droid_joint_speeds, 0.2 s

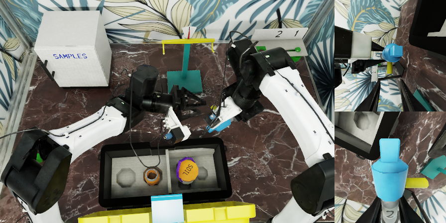R joints 18 103 100 -84 -1 -105, 325 -196 179, 3 5 -100, 84 53 5, 31. L joints -35 110 74 12 50 103, 341 -96 189, 1 -96 -27, -14 26 -95, 39. Camera -3 -2 843, 45 0 -89, -1 -100 0

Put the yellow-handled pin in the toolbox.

[0.00, 0.00, 0.00, 0.00, 0.00, 0.00, 0.84, -0.10, 0.19, 0.23, -0.04, 0.02, 0.01, 0.57]
